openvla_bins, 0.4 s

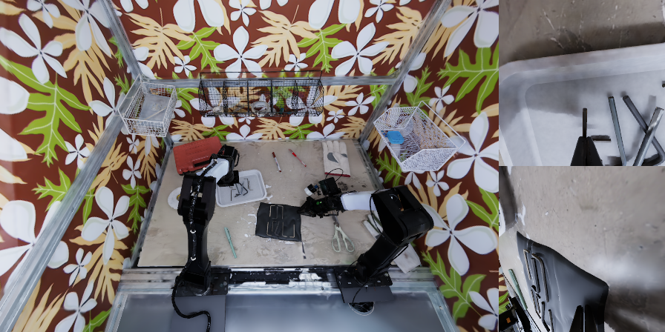R 231 210 937, -68 37 64, 73 48 49, 0. L -99 91 1011, 0 44 90, 100 -7 3, 2. Camera 892, -2 -61 -79

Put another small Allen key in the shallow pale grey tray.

128 128 128 128 128 128 0 128 129 129 128 127 129 0
